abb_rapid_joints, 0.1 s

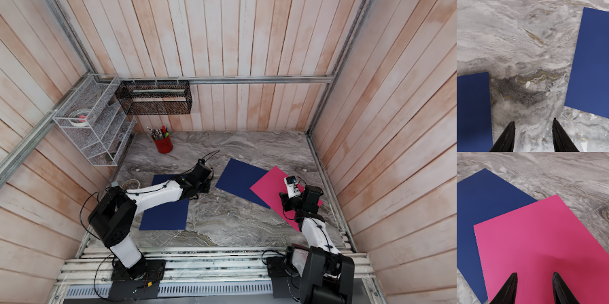R joints -18 59 17 1 -26 -22, 285 -320 70, 78 20 -60, 26 -97 1, 40. L joints -41 100 61 -17 -19 -26, 354 68 72, 62 -9 -78, -16 -99 -1, 40. Camera -135 -60 890, 64 0 -77, -2 -100 -1
T_ROB_R: MoveAbsJ [-18.2,59.0,16.8,1.4,-25.8,-21.5], vmax, fine, tool0;
T_ROB_R: g_MoveTo 39.9;
T_ROB_L: MoveAbsJ [-41.2,99.6,60.6,-17.2,-19.5,-26.1], vmax, fine, tool0;
T_ROB_L: g_MoveTo 39.7;

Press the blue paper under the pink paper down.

T_ROB_R: MoveAbsJ [-19.7,58.6,21.9,-14.9,-30.2,-32.4], vmax, fine, tool0;
T_ROB_R: g_MoveTo 39.7;
T_ROB_L: MoveAbsJ [-44.3,106.5,67.6,-17.6,-16.4,-23.2], vmax, fine, tool0;
T_ROB_L: g_MoveTo 39.8;
